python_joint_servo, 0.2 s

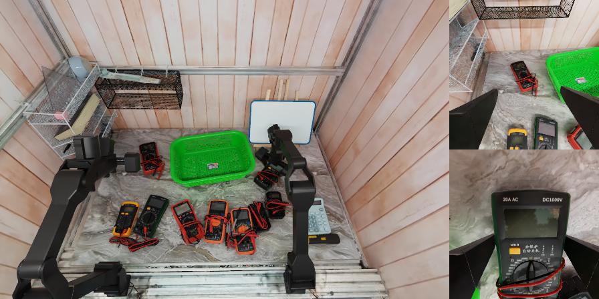R joints 2 136 115 -68 4 44, 465 -300 26, 2 -6 -100, -67 -74 3, 85. L joints -1 69 73 -43 0 0, 350 299 292, 78 0 -63, -2 -100 -1, 86. Camera -116 -59 907, 63 -1 -78, -1 -100 0
right.servo_j([0.032, 2.372, 2.005, -1.179, 0.064, 0.767])
right.gripper.move(0.085)
left.servo_j([-0.017, 1.199, 1.281, -0.759, -0.009, 0.007])
left.gripper.move(0.086)

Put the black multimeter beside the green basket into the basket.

right.servo_j([0.030, 2.375, 1.992, -1.163, 0.060, 0.765])
right.gripper.move(0.086)
